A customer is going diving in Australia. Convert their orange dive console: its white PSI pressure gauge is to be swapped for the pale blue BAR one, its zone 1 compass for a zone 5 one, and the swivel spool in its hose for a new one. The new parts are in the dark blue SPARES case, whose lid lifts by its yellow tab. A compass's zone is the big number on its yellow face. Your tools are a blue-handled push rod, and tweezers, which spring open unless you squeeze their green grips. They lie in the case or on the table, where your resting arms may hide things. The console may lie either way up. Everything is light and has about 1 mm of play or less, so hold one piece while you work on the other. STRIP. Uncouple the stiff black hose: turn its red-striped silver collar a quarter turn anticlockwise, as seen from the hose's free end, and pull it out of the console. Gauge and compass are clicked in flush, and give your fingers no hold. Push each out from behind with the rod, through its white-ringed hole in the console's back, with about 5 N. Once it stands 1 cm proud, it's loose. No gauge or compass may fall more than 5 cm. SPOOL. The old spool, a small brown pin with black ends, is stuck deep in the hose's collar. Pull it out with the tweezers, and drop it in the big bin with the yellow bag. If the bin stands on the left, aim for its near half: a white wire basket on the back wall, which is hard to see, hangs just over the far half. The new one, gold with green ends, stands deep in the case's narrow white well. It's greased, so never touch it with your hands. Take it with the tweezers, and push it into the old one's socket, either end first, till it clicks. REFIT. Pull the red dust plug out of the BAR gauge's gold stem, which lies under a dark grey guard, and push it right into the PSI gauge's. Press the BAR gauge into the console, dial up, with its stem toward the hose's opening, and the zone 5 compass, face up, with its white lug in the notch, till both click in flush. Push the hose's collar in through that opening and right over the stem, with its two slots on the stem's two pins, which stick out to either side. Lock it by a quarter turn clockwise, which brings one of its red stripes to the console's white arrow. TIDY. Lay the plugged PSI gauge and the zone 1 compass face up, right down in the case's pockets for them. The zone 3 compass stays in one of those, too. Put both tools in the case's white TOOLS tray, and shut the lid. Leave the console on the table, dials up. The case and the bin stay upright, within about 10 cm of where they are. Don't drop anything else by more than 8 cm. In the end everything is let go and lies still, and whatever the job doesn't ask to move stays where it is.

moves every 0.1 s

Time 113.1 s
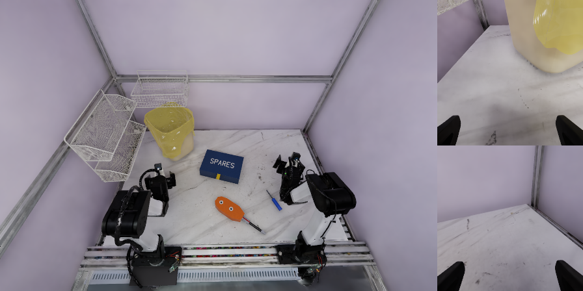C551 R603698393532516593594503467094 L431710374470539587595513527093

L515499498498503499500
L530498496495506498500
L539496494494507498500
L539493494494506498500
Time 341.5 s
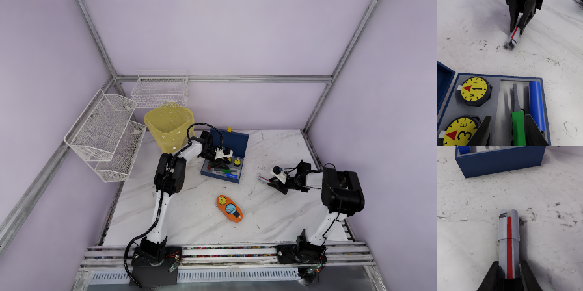C551 R577724370429560536546502589020 L522708386582554483480500402028

L499504501
L499503501
L499502501
L499502501
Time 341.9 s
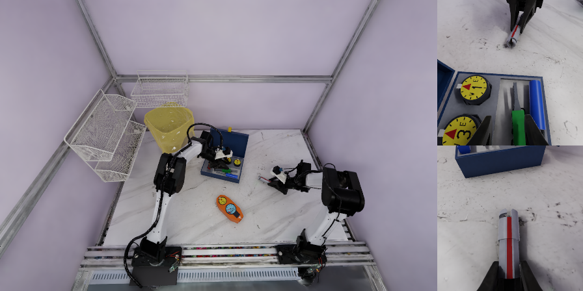C551 R577724370429560536546502589020 L522708386582555483480500402028

hold
hold
hold
L499502499501499506500
L498503497502497513500
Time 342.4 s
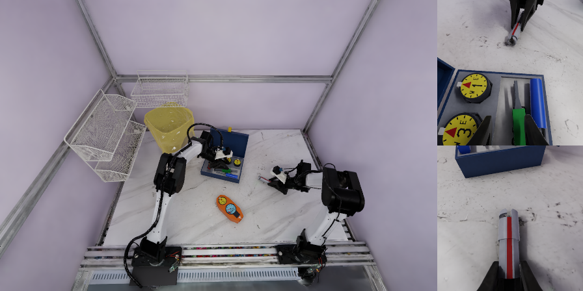C551 R577724370429560536546502589020 L522709386580557484480500402028

L497503496503496518500
L496500494503495521500
L494500495503495522500
L492503496502494524500
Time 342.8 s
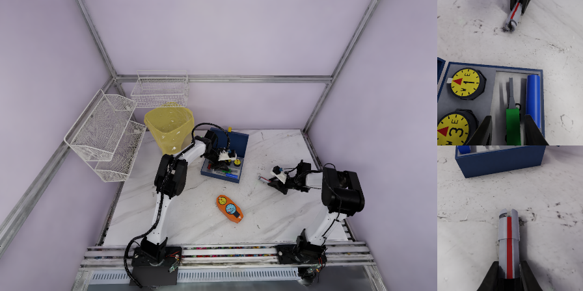C551 R577724370429560536546502589020 L522710384568572488483500402028

L491503498503493524500
L490502498503493524500
L491504499502495518500
L492506502501496512500
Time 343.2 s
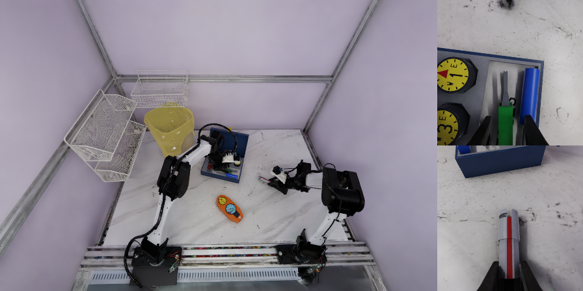C551 R577724370429560536546502589020 L521712382553585491486499401028

L493509503500497507500
L494512503499498505500
L496510503498498503500
L497509502498499503500
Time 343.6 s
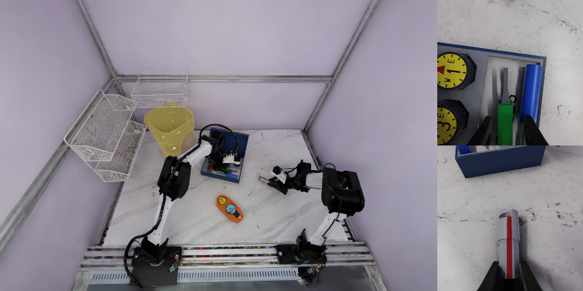C551 R577724370429560536546502589020 L521713383550587493487499401028

L498509502498499502483
L498509502498499502483
L498510502498499502491
L498510502
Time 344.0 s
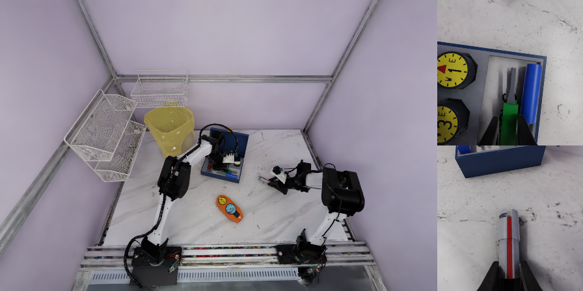C551 R577724370429560536546502589020 L520712383549587493487499401014

L498510501
L498510500
L498509500
L498509499
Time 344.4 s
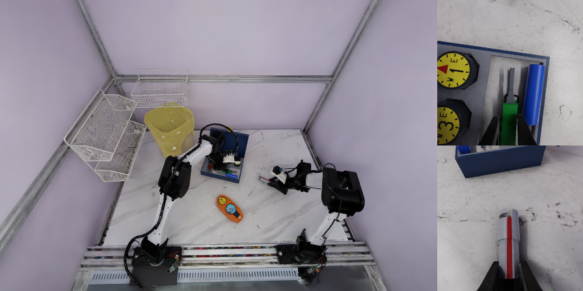C551 R577724370429560536546502589020 L521713383549587493487499401014

L498504500506501500500
L499498501514502498500
L499496502521503497500
L500495504525504497500
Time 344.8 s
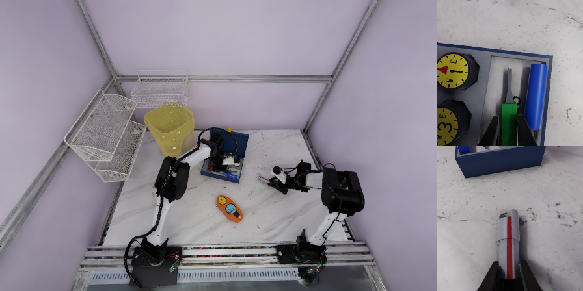C551 R577724370429560536546502589020 L521714383552585501487510401014

L500495508527504497500
L500496509527504497500
L501496510528504498500
L502496511529504498500
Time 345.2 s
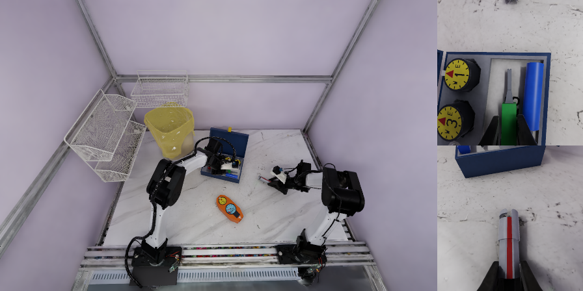C551 R577724370429560536546502589020 L521714382557580516484530406014

L501496514530503498500
L501496516531502498500
L501496516531502497500
L501496515531502497500
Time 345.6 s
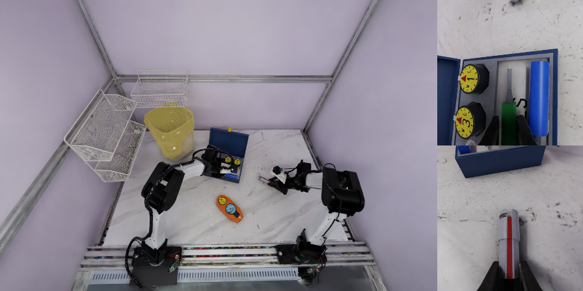C551 R577724370429560536546502589020 L522714384562571532482553417014

L500496513530502498500
L500496511529501498500
L499496508521500500500
L498496506514499501500
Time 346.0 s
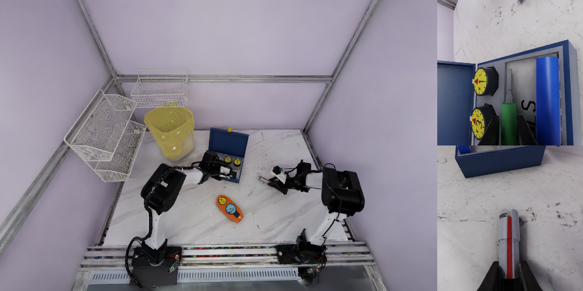C551 R577724370429560536546502589020 L522714386566560545482571432014

L498496505508498502500
L498497503506499501500
L499497502505499501500
L499497501504499500500
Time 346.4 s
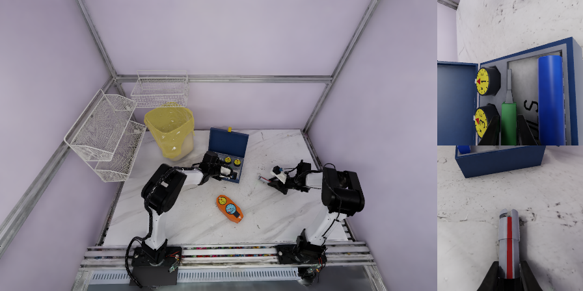C551 R577724370429560536546502589020 L522714387565559548482573434014

L499498501503499500500
L499498500
L499497500
L499497500
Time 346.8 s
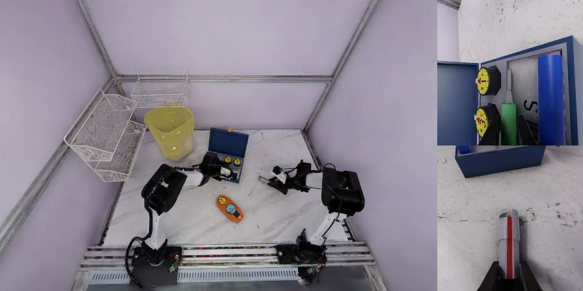C551 R577724370429560536546502589020 L522714387565558549482574436014

L499498500
L499498500
L499498500
L500498500
L500498500500500500515
L499498500500500500515
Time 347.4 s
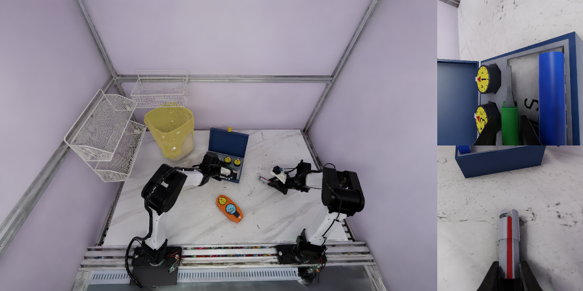C551 R577724370429560536546502589020 L522714387564558550482575436024

L500497499500501500509
L501499498
L501499498
L501499498
L501498497
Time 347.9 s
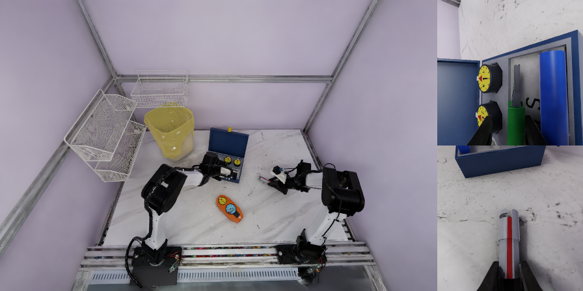C551 R577724370429560536546502589020 L522714388564558551482575436028

L501497496
L500494492
L499492489
L499487488493503497500
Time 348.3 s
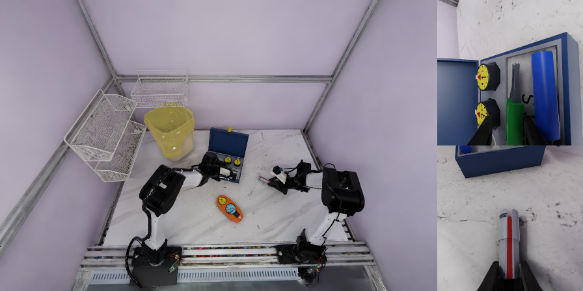C551 R577724370429560536546502589020 L521713386563560550481574435028

L501483490486504495500
L503479492480506493500
L505475494476506491500
L508478496475506490500
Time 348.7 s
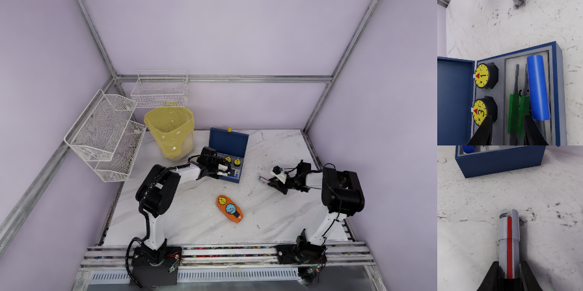C551 R577724370429560536546502589020 L519709384566566536481561423028

L510486497474507489500
L511497496473507490500
L510509495470508491500
L510512494469508492500
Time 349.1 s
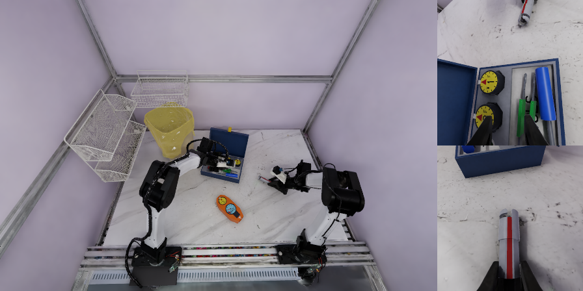C551 R577724370429560536546502589020 L521706386572567517481543412028

L510508495470507491500
L510504495470507490500
L509504494470507490500
L508504494469507490500
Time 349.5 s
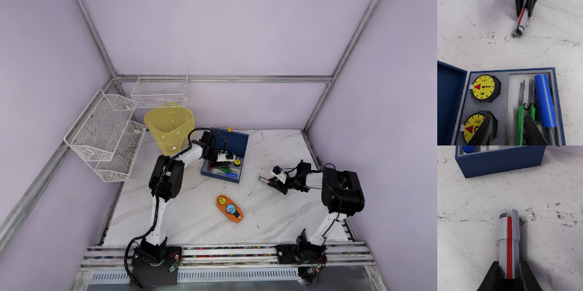C551 R577724370429560536546502589020 L523707388576564497479521405028

L508505493469508490500
L506503490476506492500
L504502487484505493500
L503500486490503495500
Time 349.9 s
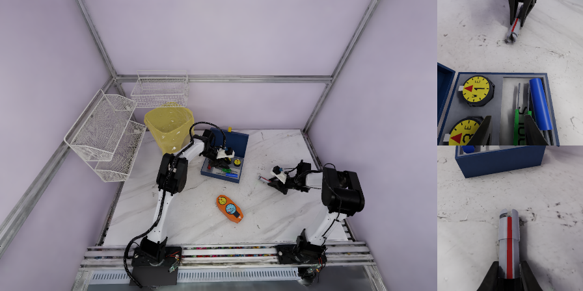C551 R577724370429560536546502589020 L523709387578560482476503403028

L505499493494502495500
L505499497496502495500
L506499498497502495500
L505500500498501496500
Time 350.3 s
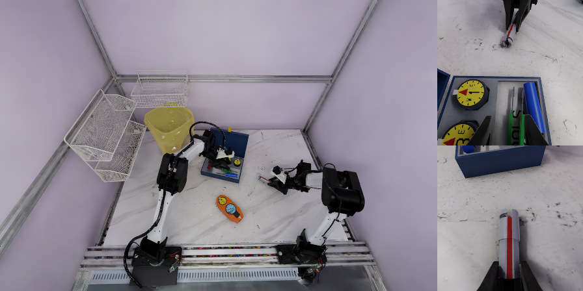C551 R577724370429560536546502589020 L524708386580557479475500403028

L504502500499501497500
L502502500
L502501501
L501500502
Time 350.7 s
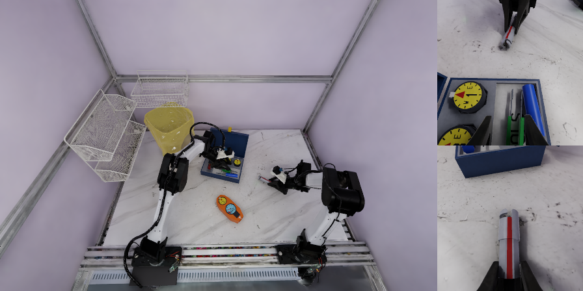C551 R577724370429560536546502589020 L524708385581555478474498403028

L501500502
L501500502
hold
hold
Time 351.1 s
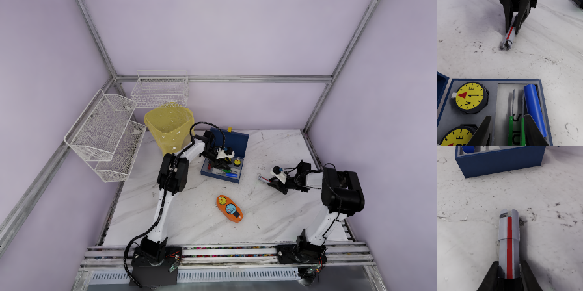C551 R577724370429560536546502589020 L524708386581555478474499403028

hold
hold
L496504499500502501500
L491508498500504501500
L487511497499506502500
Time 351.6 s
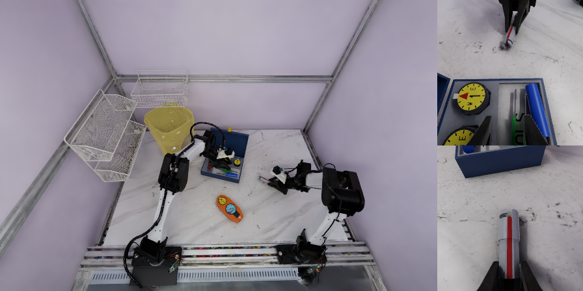C551 R577724370429560536546502589020 L524709387580555477472502404028

L483513495498507503500
L486514494497505503500
L489513492496503503500
L493512492495502503500
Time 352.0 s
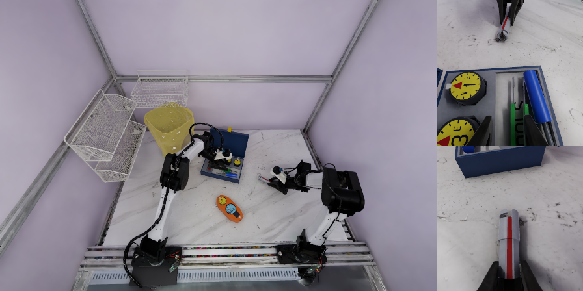C551 R577724370429560536546502589020 L522713387579555474467502406028

L495510494496501503500
L498510494496501503500
L500511493496500503500
L502512493496500504500
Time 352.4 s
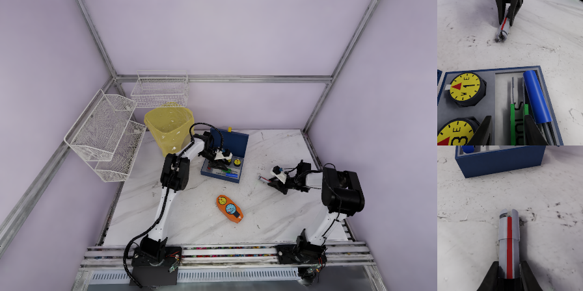C551 R577724370429560536546502589020 L522713387579555473466502406028

L503513493496500504500
L502513494496500504500
L501513493496500504500
L500513494496500504500
L500513494497500504500
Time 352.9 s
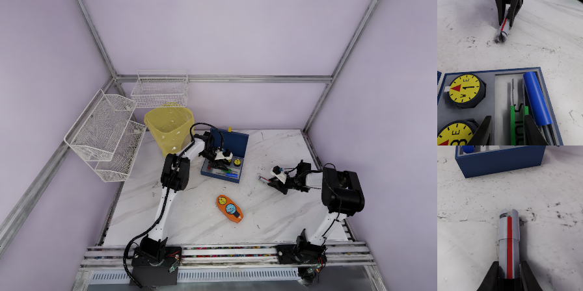C551 R577724370429560536546502589020 L522713387579555473466502406028

L499513494496499504500
L499513494496499504500
L499513494496500504500
L498513494498500505500
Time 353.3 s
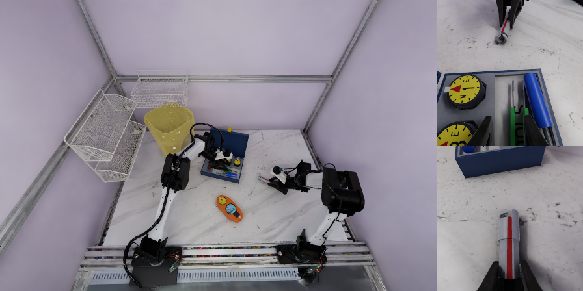C551 R577724370429560536546502589020 L523713386580554473467501406028

L498512495499500505500
L498512496499500504500
L497511497500501505500
L496511497500501506500
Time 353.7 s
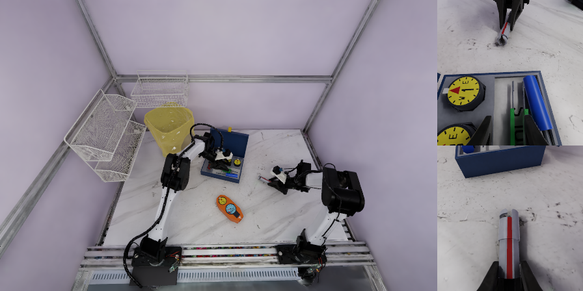C551 R577724370429560536546501589020 L523713386581552472468500405028

L496512497500501506500
L496512497500501506500
L496512497500501506500
L496512497500501506500
L496511497500501506500
L496511497500501506500
L497507498500501506500
L498503498500501506500
L498498499500501506500
L499494500500501505500
L496494499500500504500
